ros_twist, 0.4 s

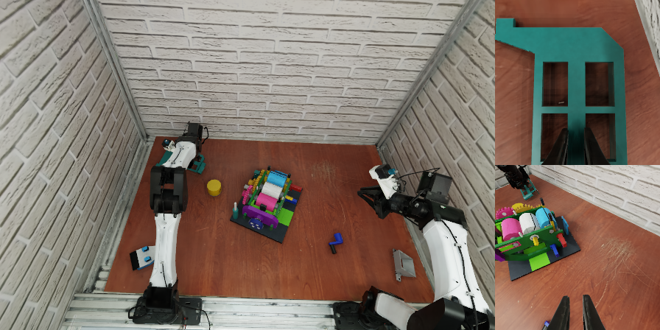R 305 -284 251, 64 54 -54, 64 -76 0, 15. L 588 352 32, 40 37 -84, 90 -35 28, 15. Camera -111 93 905, 61 -2 -79, 2 -100 4

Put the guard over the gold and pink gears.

right_twist: {linear: {x: 0.000, y: 0.000, z: 0.000}, angular: {x: 0.00, y: 0.00, z: 0.00}}
right_gripper: {position: 0.015}
left_twist: {linear: {x: -0.001, y: 0.000, z: 0.028}, angular: {x: 0.00, y: 0.00, z: 0.00}}
left_gripper: {position: 0.004}
